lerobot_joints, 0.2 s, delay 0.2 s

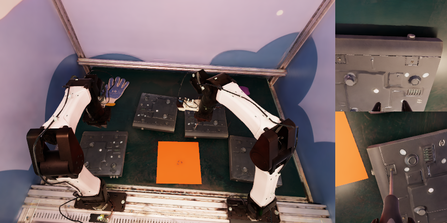R joints 35 113 107 -77 -1 -46, 337 -86 162, 8 7 -99, 98 -20 7, 26. L joints 8 94 78 -76 0 0, 281 336 141, -3 0 -100, 11 -99 0, 21. Camera -92 43 851, 55 2 -84, 6 -100 2
{"right_j1.pos": 34.7, "right_j2.pos": 113.5, "right_j3.pos": 106.8, "right_j4.pos": -77.3, "right_j5.pos": -1.0, "right_j6.pos": -45.6, "right_grip.pos": 26, "left_j1.pos": 8.1, "left_j2.pos": 94.2, "left_j3.pos": 78.4, "left_j4.pos": -75.6, "left_j5.pos": 0.0, "left_j6.pos": -0.2, "left_grip.pos": 21}

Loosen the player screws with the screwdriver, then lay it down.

{"right_j1.pos": 34.7, "right_j2.pos": 113.5, "right_j3.pos": 106.8, "right_j4.pos": -77.3, "right_j5.pos": -1.0, "right_j6.pos": -49.0, "right_grip.pos": 0, "left_j1.pos": 8.1, "left_j2.pos": 94.2, "left_j3.pos": 78.4, "left_j4.pos": -75.6, "left_j5.pos": 0.0, "left_j6.pos": -0.2, "left_grip.pos": 20}
